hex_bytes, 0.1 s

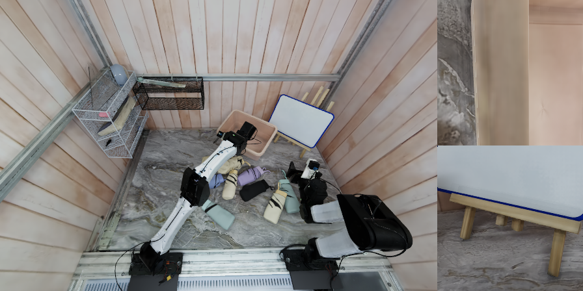R 404 671 422, 20 9 97, 98 2 -21, 85. L 102 686 570, 5 77 63, 49 -57 66, 14. Camera 800, 0 77 63, 100 0 0

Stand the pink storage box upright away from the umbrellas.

80080080080080080000083282578C7297F37D3FFF
